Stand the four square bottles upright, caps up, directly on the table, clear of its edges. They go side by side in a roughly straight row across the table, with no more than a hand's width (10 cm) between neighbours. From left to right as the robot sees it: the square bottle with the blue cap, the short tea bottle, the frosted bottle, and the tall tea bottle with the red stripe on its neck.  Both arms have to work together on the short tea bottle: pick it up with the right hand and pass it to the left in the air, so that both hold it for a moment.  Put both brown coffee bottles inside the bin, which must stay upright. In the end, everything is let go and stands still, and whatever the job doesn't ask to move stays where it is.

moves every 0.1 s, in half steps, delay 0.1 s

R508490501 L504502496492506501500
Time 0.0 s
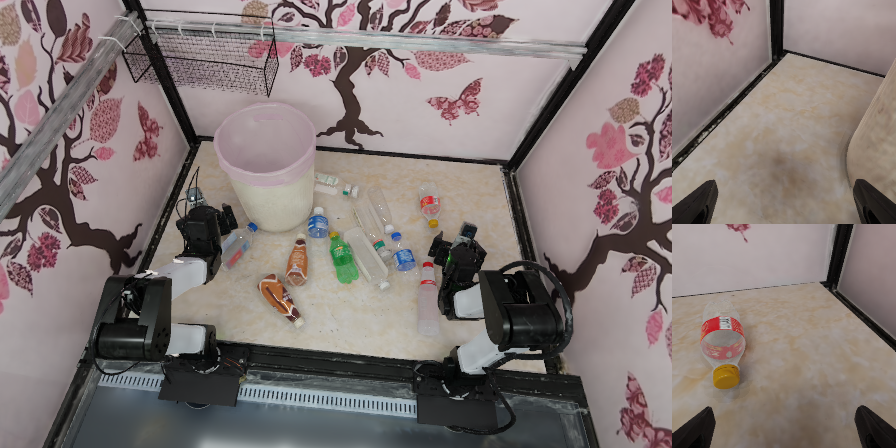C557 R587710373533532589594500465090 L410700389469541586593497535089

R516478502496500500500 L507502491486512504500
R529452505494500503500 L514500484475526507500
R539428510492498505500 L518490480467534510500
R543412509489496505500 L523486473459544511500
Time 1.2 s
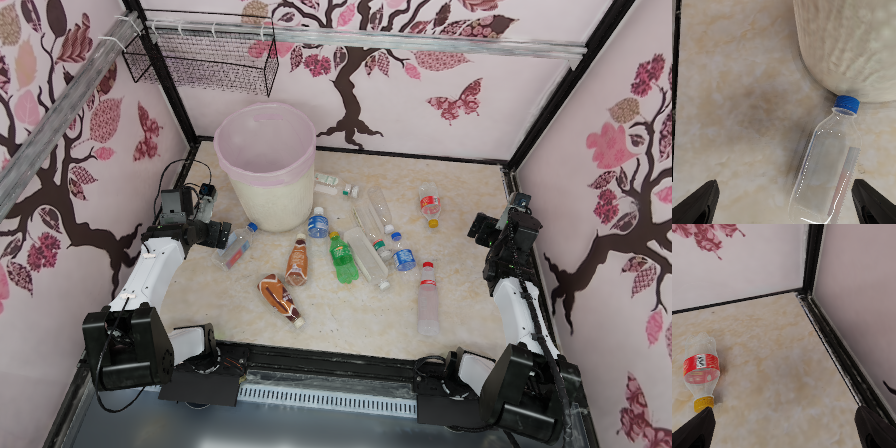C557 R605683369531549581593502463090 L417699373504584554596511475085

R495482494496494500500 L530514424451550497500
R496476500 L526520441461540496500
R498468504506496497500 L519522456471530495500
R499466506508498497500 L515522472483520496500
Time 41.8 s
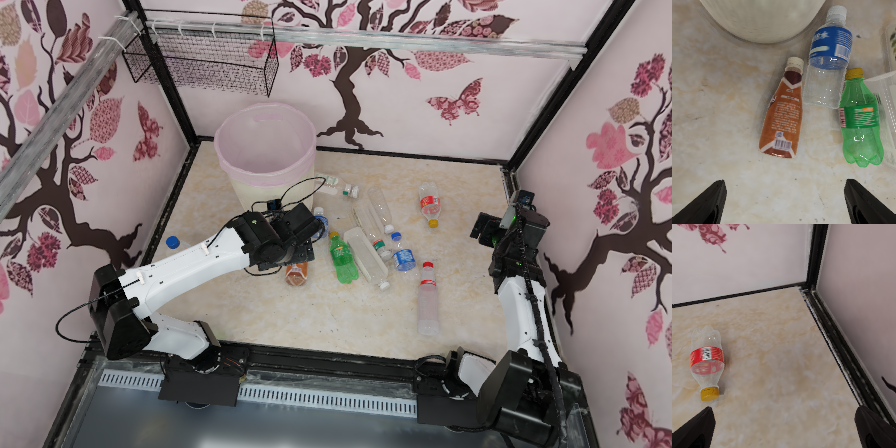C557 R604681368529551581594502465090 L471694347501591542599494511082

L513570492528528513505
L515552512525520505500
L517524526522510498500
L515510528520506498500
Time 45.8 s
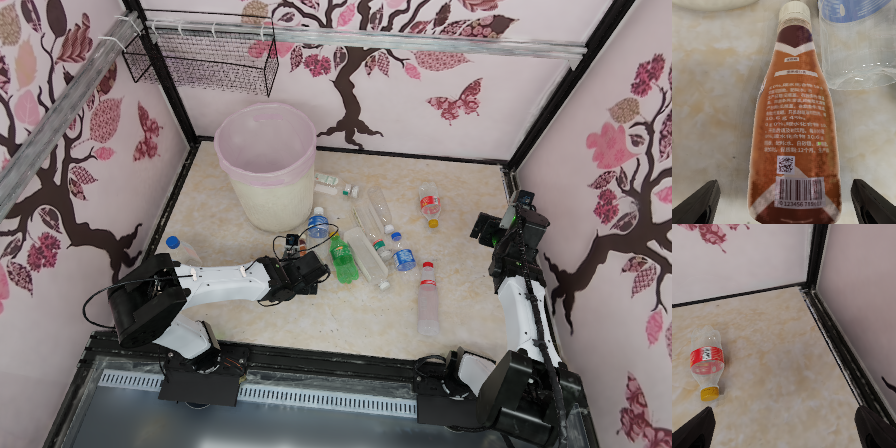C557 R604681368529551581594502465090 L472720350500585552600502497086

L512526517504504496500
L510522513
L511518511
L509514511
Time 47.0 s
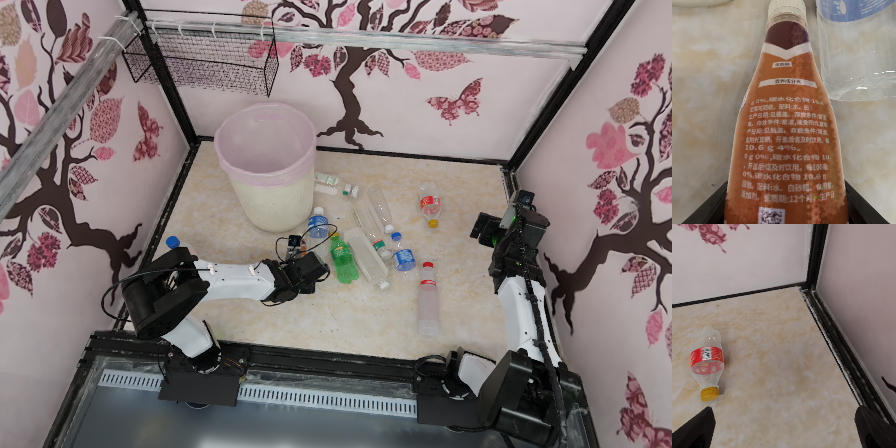C557 R604681368529551581594502465090 L473726353501584554600501497062

L504498500500502498495
L504498498
L504498498498500498460
L504498498498500498460
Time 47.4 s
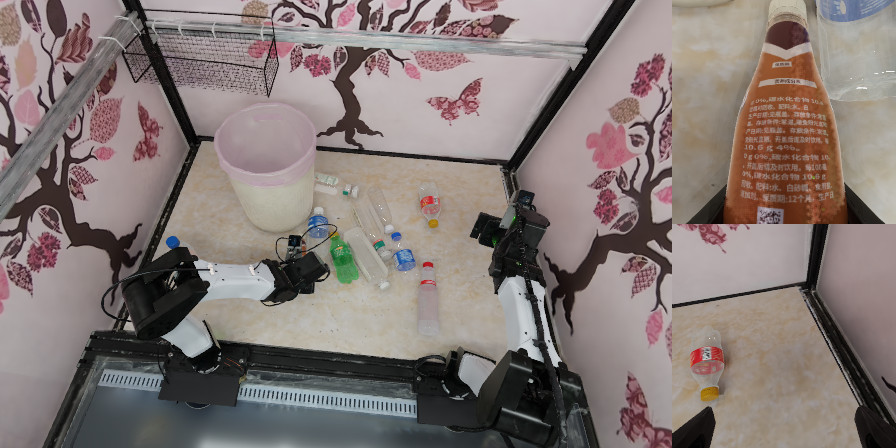C557 R604681368529551581594502465090 L473726353501584554600501497058

L504498498498500498460
L504498498498502498460
L504498498498502498460
L504498498
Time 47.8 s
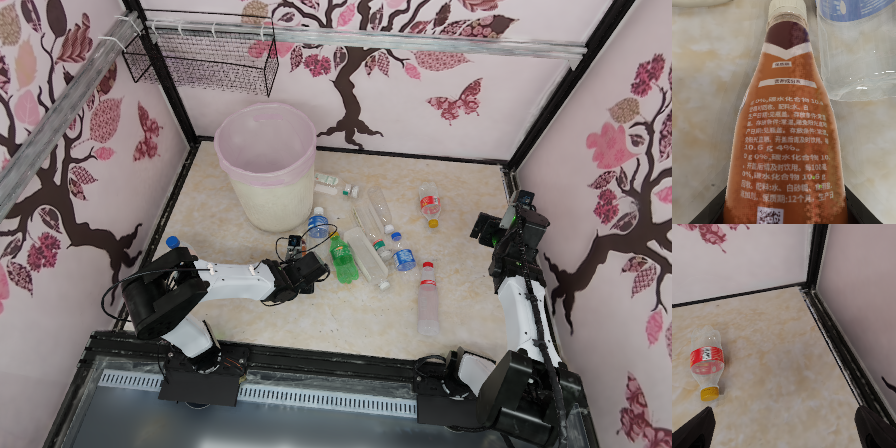C557 R604681368529551581594502465090 L473726353501584554600501497058

L504498498
L504498498
L504498498
L504498498
L504498498
L504498498
L504498498
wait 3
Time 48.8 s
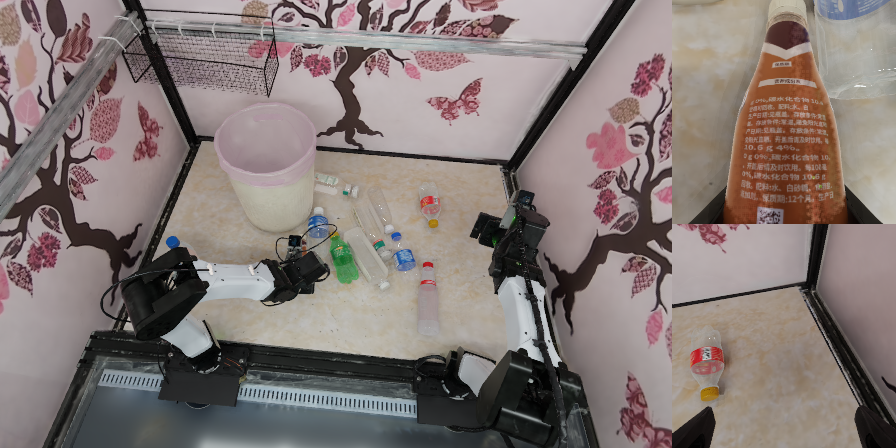C557 R604681368529551581594502465090 L473726352502585553600500496058

hold
L490482497
L479468494
L453436489
L432410487
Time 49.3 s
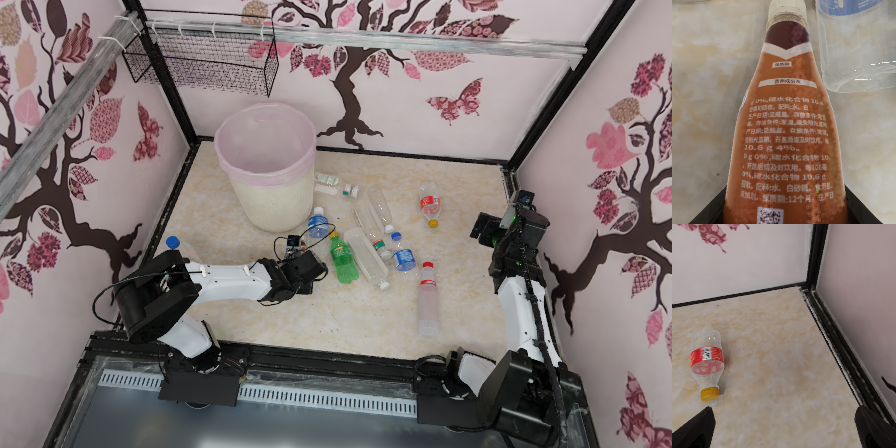C557 R604681368529551581594502465090 L471722351504586551600499495058

L409388478504496504490
L394380468503496508490
L391372464501492506490
L395364463500488504490
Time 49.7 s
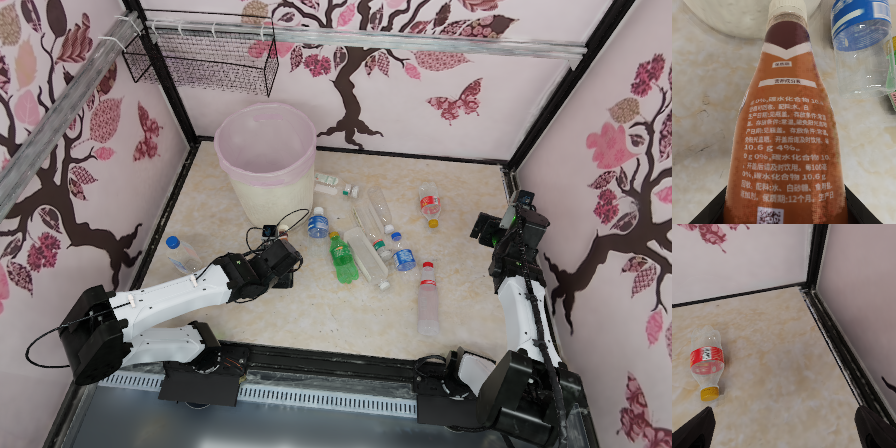C557 R604681368529551581594502465090 L458701347507584554600493498058

L400360471500482502490
L407362476500476500490
L417360491502470496490
L428356500503468492490
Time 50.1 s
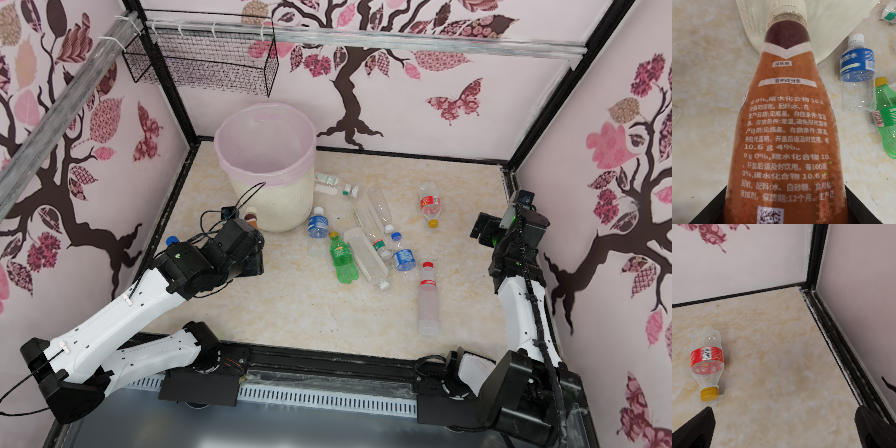C557 R604681368529551581594502465090 L444676345505582558599487510058

L448358522505466487490
L466362542502468486490
L496390575498472484490
L517410601494476481490
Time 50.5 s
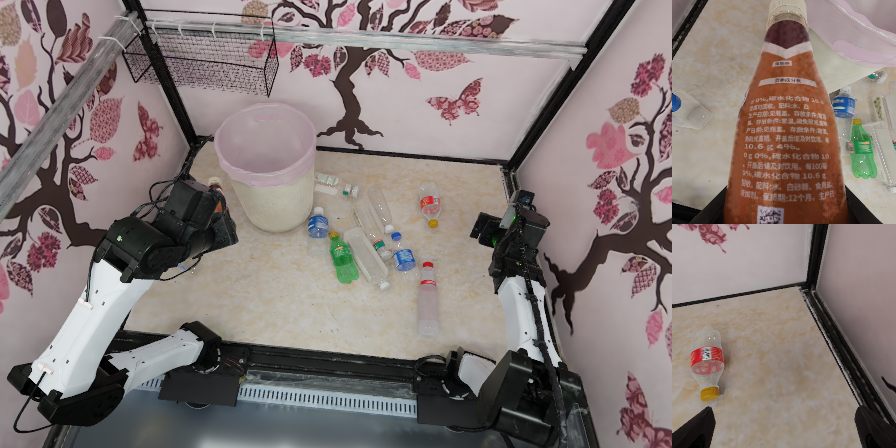C557 R604681368529551581594502465090 L437650350502579561593476527058

L542442626489484477490
L556460645487486471490
L568488655486490465490
L572502655486492461490
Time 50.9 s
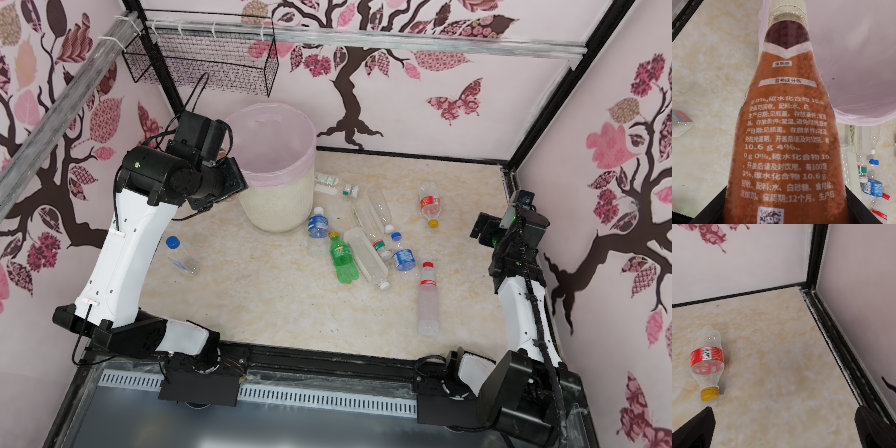C557 R604681368529551581594502465090 L444643372507584553588470537058

L573524649483494460490
L575542647479496458490
L573578629471496461490
L571604613466496462490
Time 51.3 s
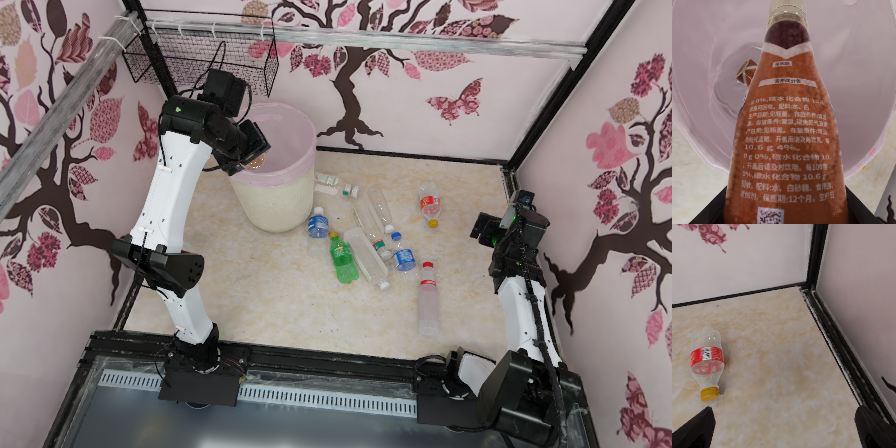C557 R604681368529551581594502465090 L455650396521588543580459544058

L563630578460496468490
L554640554457498475490
L540630534466500482490
L531628525471502489490
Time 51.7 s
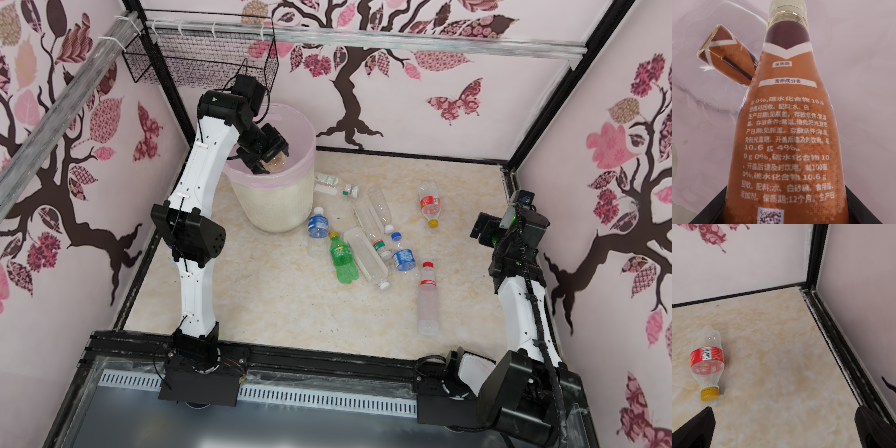C557 R604681368529551581594502465090 L463671405533592522575461553058

L520608520481500494490
L515580526492500497490
L511552529
L509538527
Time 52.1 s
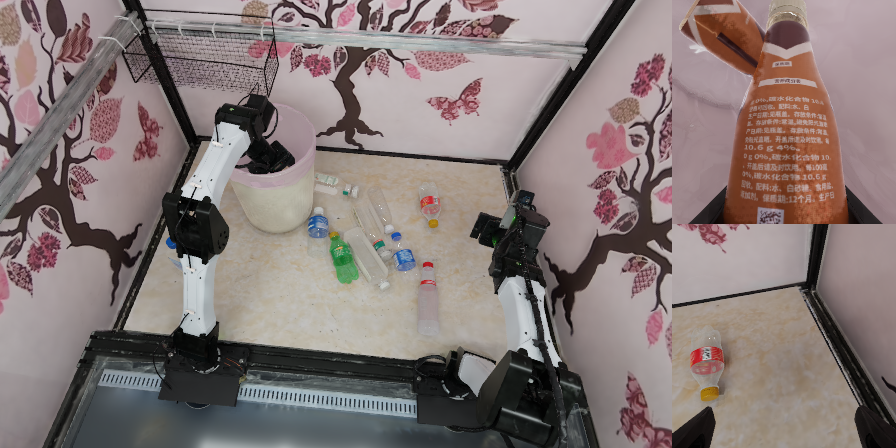C557 R604681368529551581594502465090 L465684405534593511575465556058

L506530521
L504528518
L504520516
L504520516
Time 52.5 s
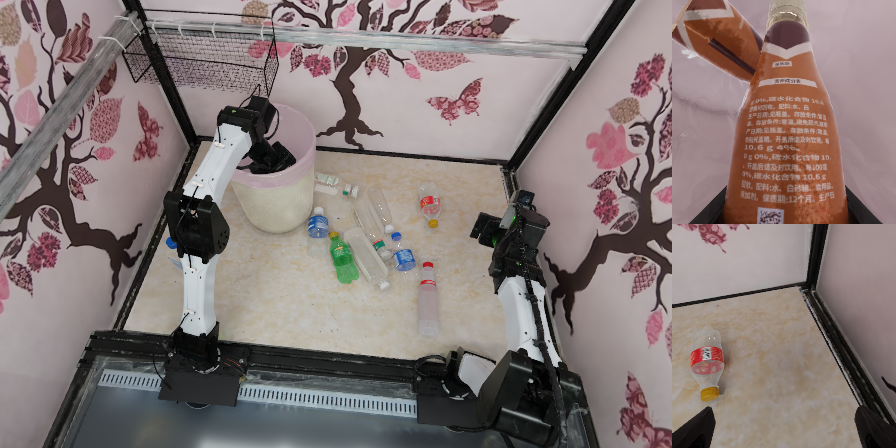C557 R604681368529551581594502465090 L465685406535593512575465556058

L504520514
L503520512
L504520514
L504522514
L503520512
L503520512
L503520512
L503522512
L503520512
L503520512
L503520512
L503520512
L503520512
L503520510
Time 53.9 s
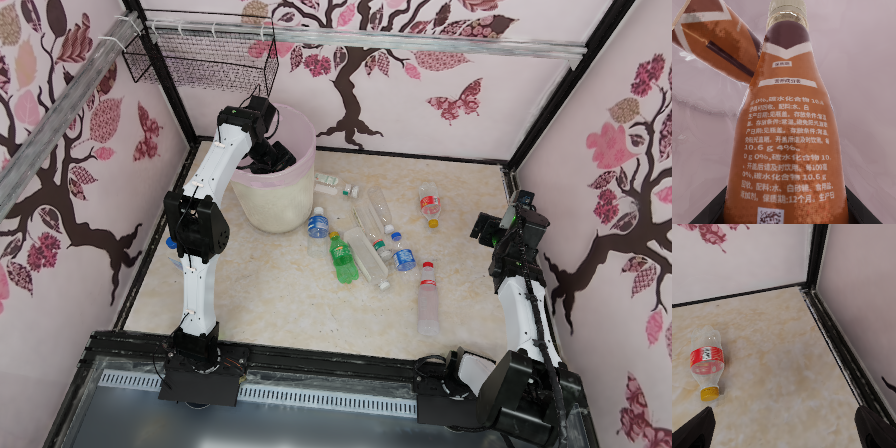C557 R604681368529551581594502465090 L465685407535593513575464556058

L501518508
L501512506
L500504504
hold
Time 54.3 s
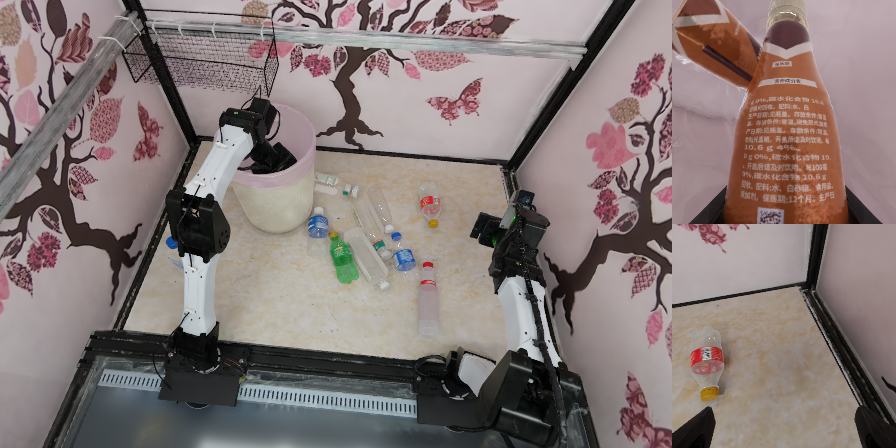C557 R604681368529551581594502465090 L465687407535593512575465556058

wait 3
L503522510502502500490
L504542518
L504558520504504500490
L506560521506506499490
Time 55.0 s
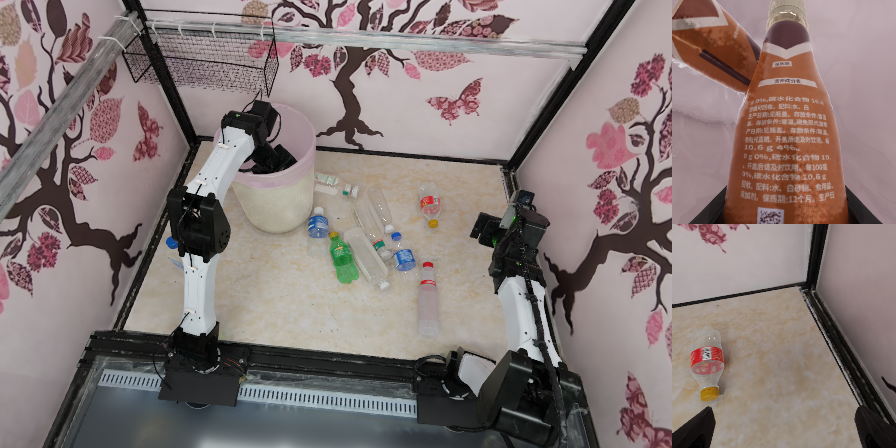C557 R604681368529551581594502465090 L466693408535593511575465557058

L506546519508506499490
L506532519510506499490
L506514515510504499516
L503506510508504499516
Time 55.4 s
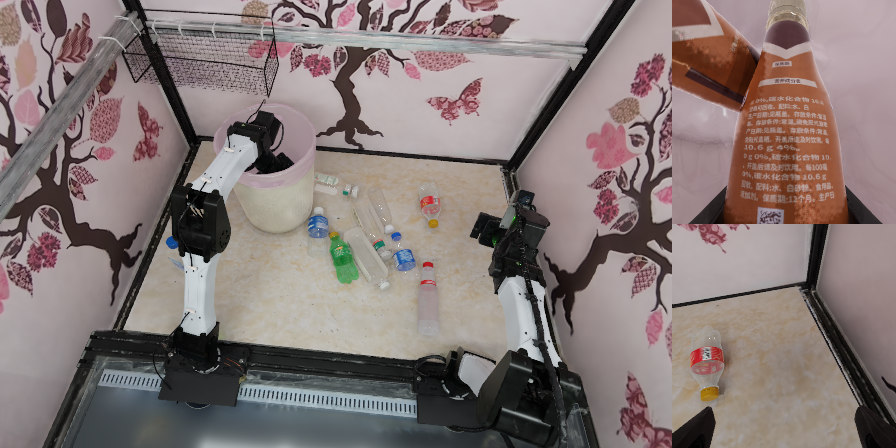C557 R604681368529551581594502465090 L466700410535593512575465556058

L503498506506504499514
L500496504
L500494500
L500494498
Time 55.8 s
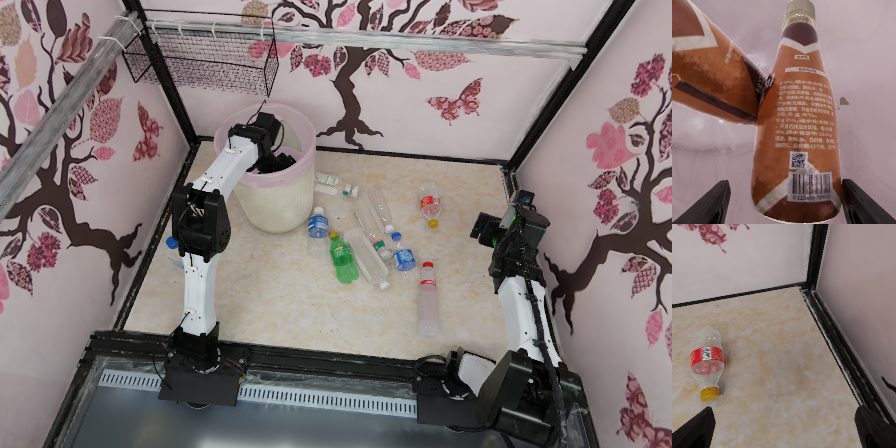C557 R604681368529551581594502465090 L466700411535593514575463555072

L498468496506502501500
L494440497511502505500
L494390499523500508500
L492340505537500508500
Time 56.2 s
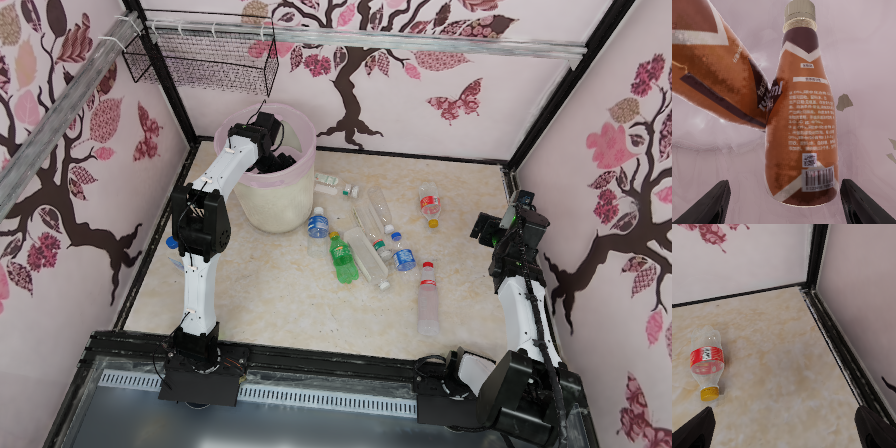C557 R604681368529551581594502465090 L466698412534593515575463555072

L498300496549498509500
L504274483555498510500
L515276458556496512500
L523290437552492512500
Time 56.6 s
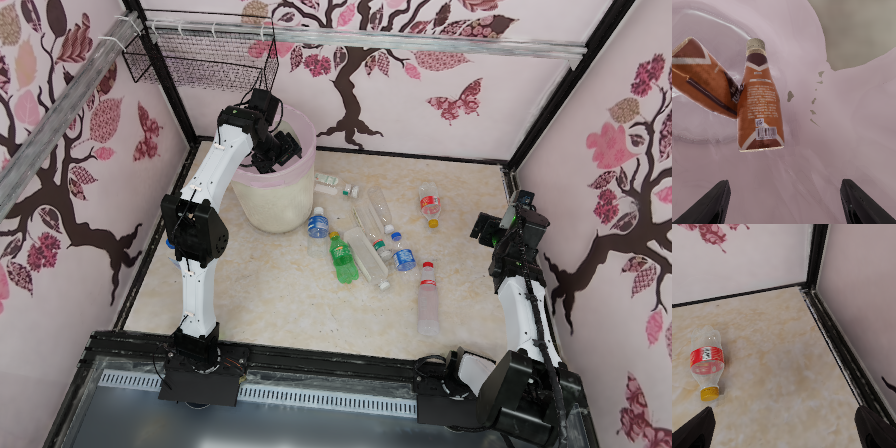C557 R604681368529551581594502465090 L469670412532587537577453544072

L534330410542490513500
L543356399538488514500
L549404394528486513500
L553438398521484512500
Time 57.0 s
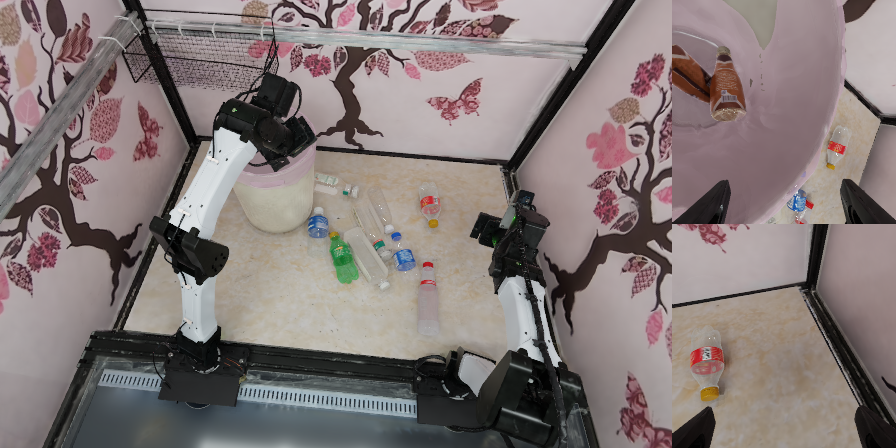C557 R604681368529551581594502465090 L481650397528581552580451534072

L559490401511482513500
L566534402504478516500
L568568408502478516495
L571576414504476514495
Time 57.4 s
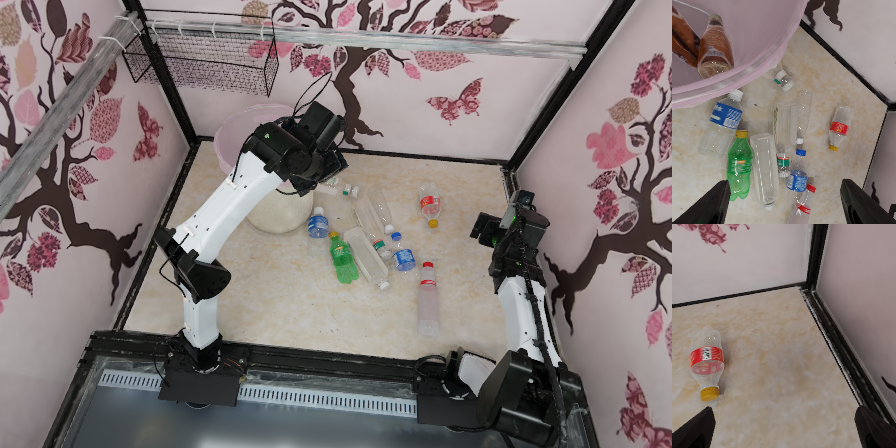C557 R604681368529551581594502465090 L497656378519584551584459535070

L568578422507476509494
L570572428513476505500
L571590432513478505495
L573606430511480507500
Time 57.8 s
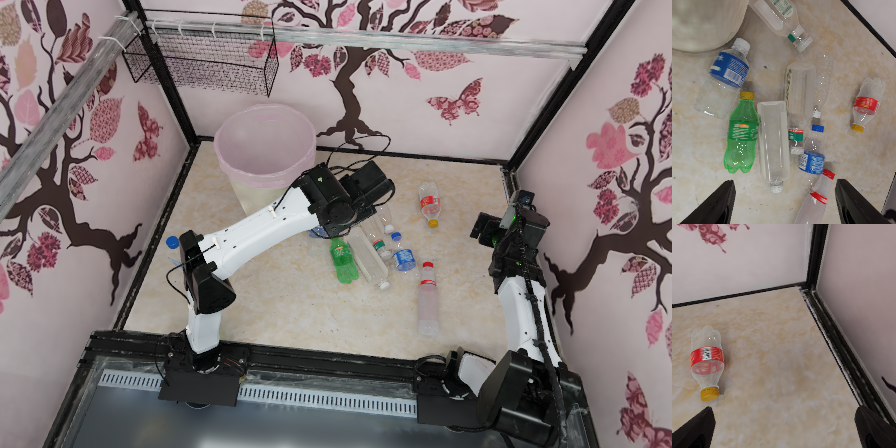C557 R604681368529551581594502465090 L510672361511586550585466540064

L571614430513482505495
L568612428514482502500
L557600437516484498495
L552592446516486496500
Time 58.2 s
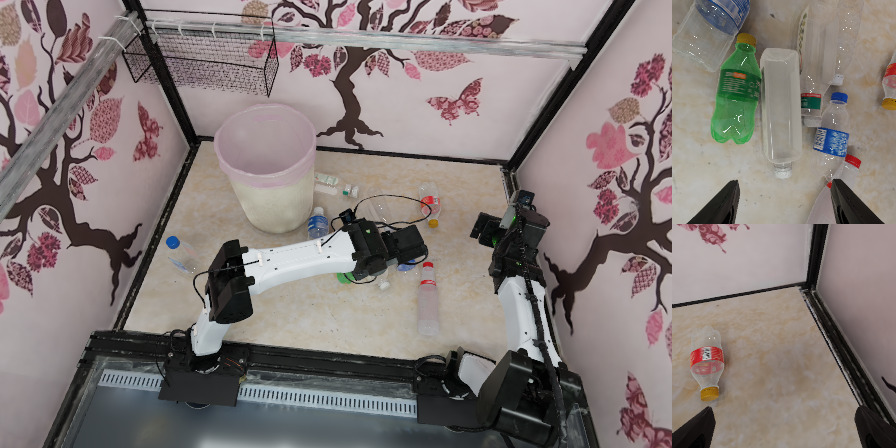C557 R604681368529551581594502465090 L523693346505586551586470542058

L535574472514486496500
L525558491514488496500
L511536509512490499500
L500520516512494501500
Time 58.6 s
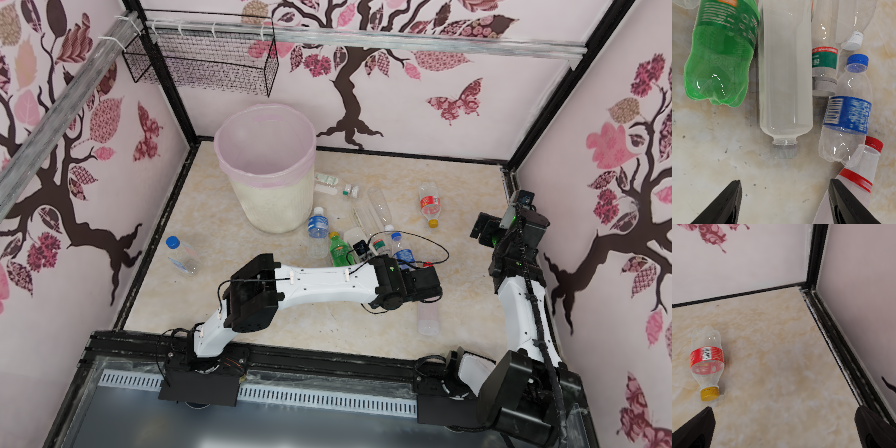C557 R604681368529551581594502465090 L529705340505585553583467545056

L496506517512496501500
L491500513510498503500
L489496511509498505500
L487494511509498505500
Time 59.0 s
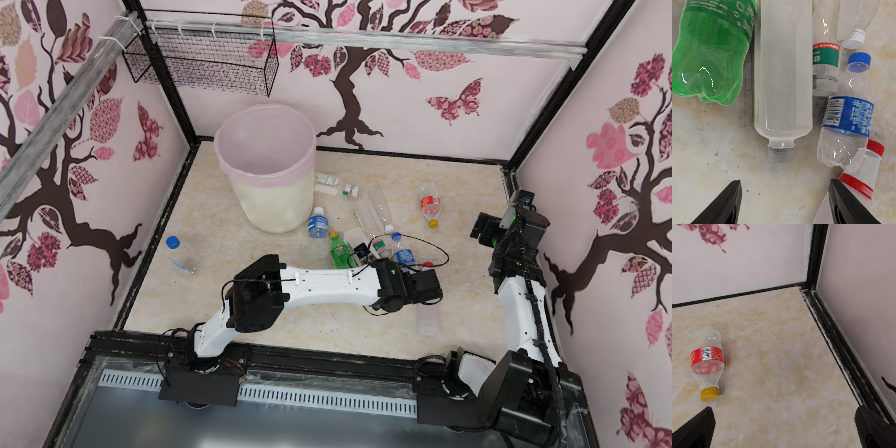C557 R604681368529551581594502465090 L530707340507584553582465545056

L485494512509498507500
L485494512509498507500
L485494512509498507500
L485494512509498507500
L485494510509498507500
L487496508507498507500
L489498505505498506500
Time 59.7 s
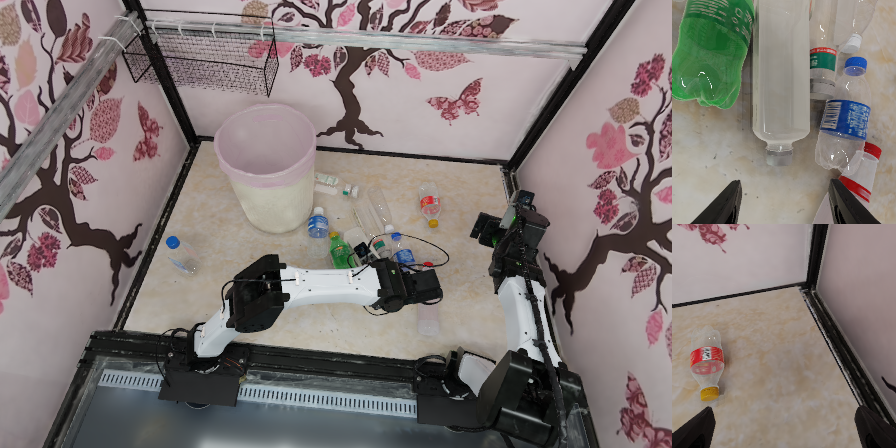C557 R604681368529551581594502465090 L530706341506583555582465544056

L490498503503498506500
L490500503
L492500503
L494498503
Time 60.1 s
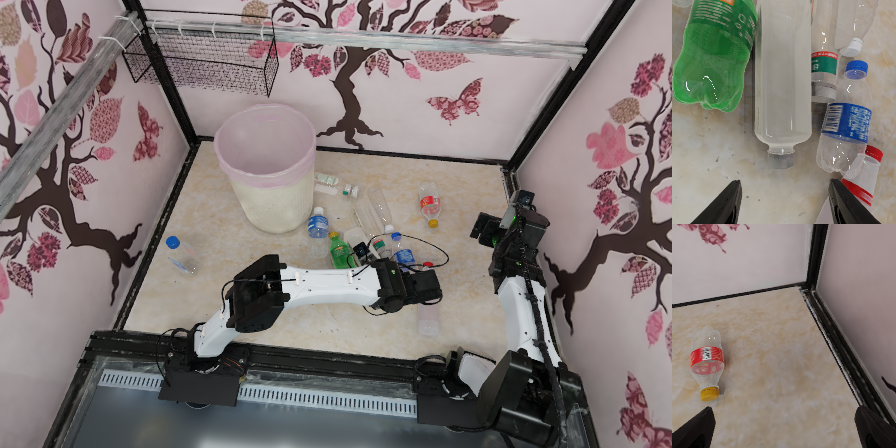C557 R604681368529551581594502465090 L529706341505583556582465545056

L494498503
L494498503
L494498503
L494496503
L494498503
L494498503
L494496503
L494496503
L494498503
L494498503
L503518510
L512540517
L519562522504498504500
L521568526
L521556524
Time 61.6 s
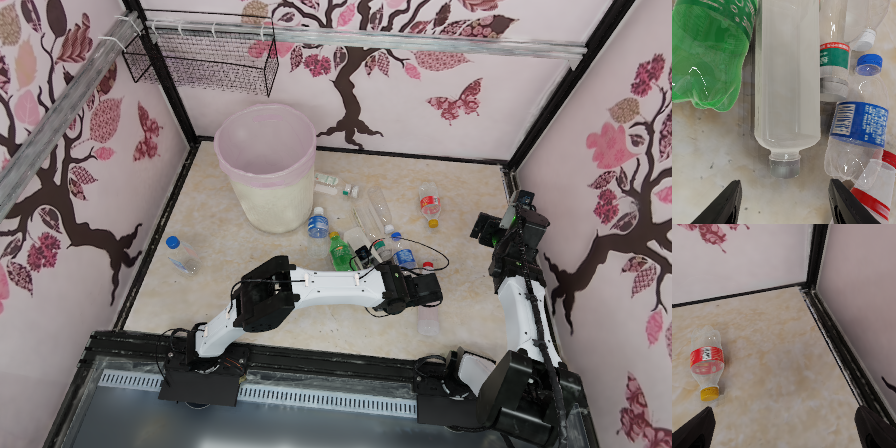C557 R604681368529551581594502465090 L531715343502583556583467545056

L514530519
L512522515
L510520513
L506526513
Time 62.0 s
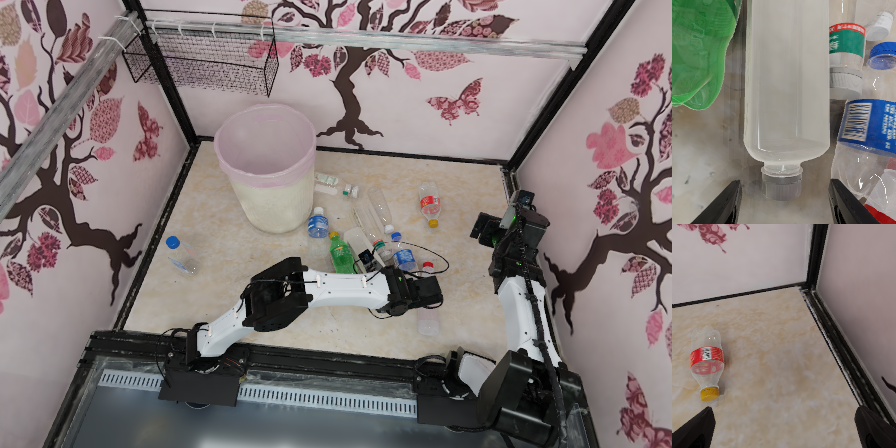C557 R604681368529551581594502465090 L534720344503583556582465546056

L502526514
L501522512
L499520512
L499522510
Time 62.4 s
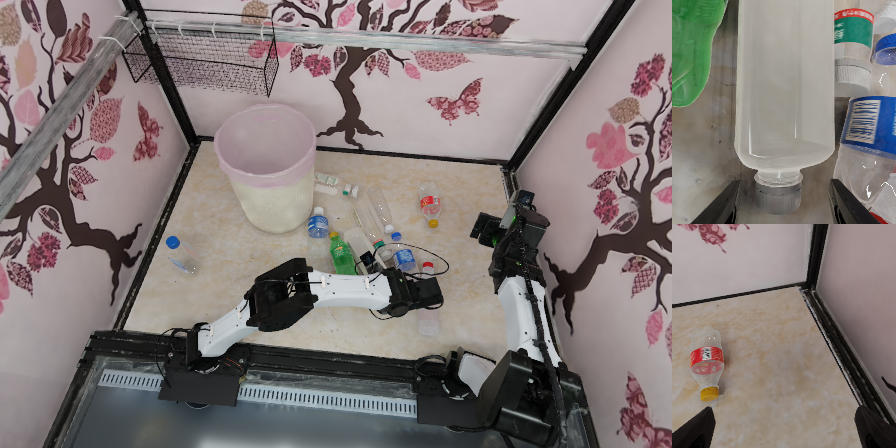C557 R604681368529551581594502465090 L535724345504582556582465546056

L499520510
L497514508502502504480
L495508509502502504480
L495504507502502504484
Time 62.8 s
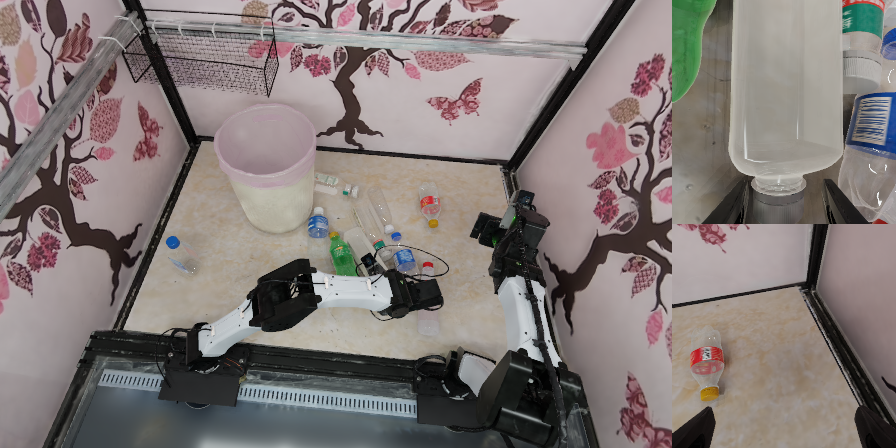C557 R604681368529551581594502465090 L535726345504582556582465546037

L493502507502502504494
L493502507502502504494
L492502505
L494498505500500504495
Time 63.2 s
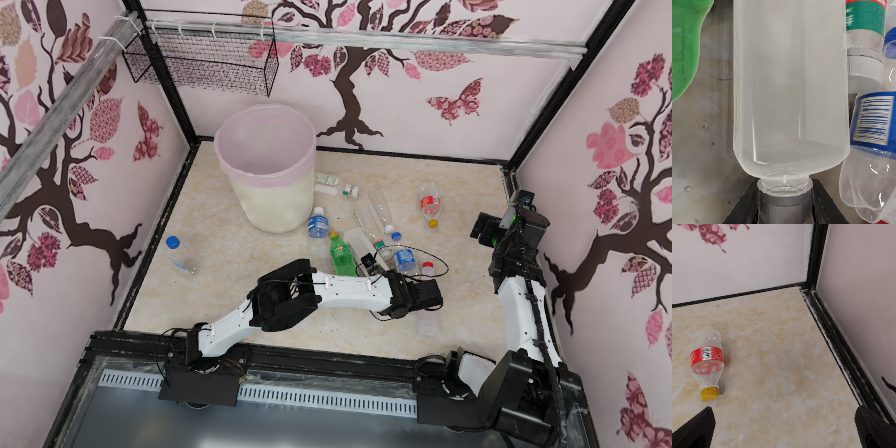C557 R604681368529551581594502465090 L535726345504582557582465545029

L494498505
L494498505500500504471
L494496503500500504471
L494496503500500504472
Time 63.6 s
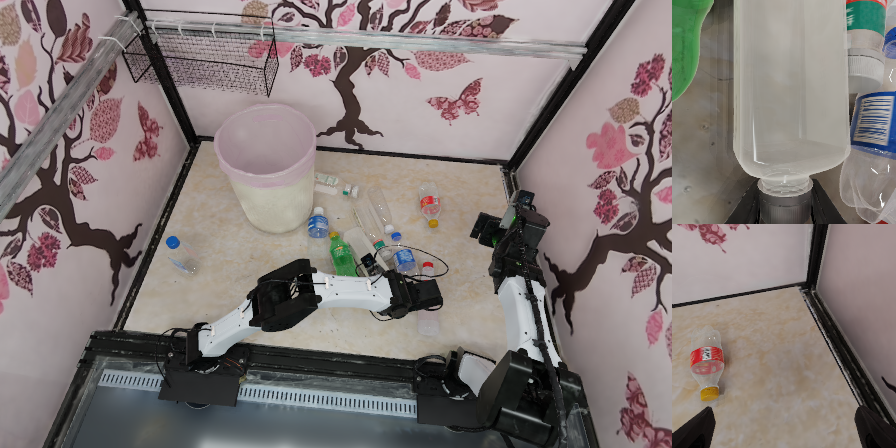C557 R604681368529551581594502465090 L535726345504582557582465545028

L494496503500500502473
L496496502500500502473
L496496502
L496496502
L496496502
L496496502
L496496504
L496498502
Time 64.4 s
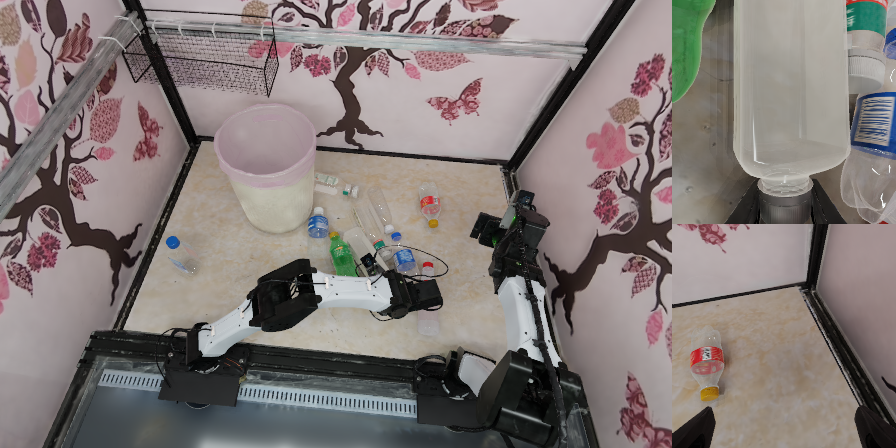C557 R604681368529551581594502465090 L535726345504582557582465545028

L496498502
L496496502
L496496502
L496498502
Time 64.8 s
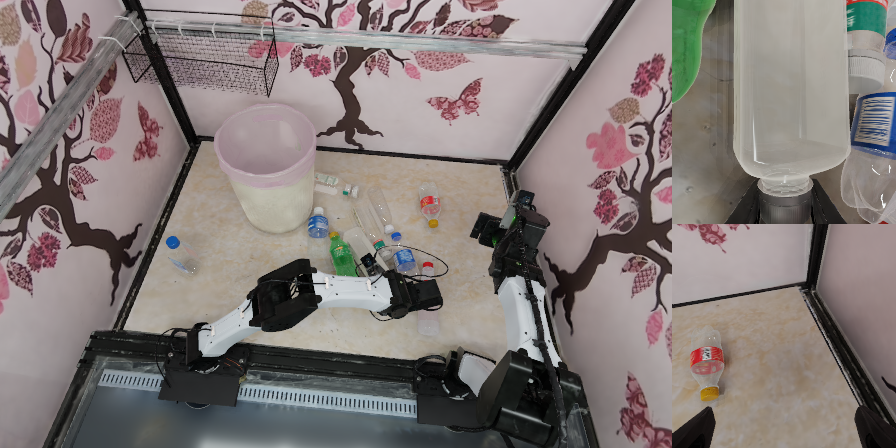C557 R604681368529551581594502465090 L535726345504582557582465545028

L496496502
L496496502
L496496502
L496498502
L496496502
L496498502
L496496502
L498496502
L498496502
L498496502
L498496502
L498496504
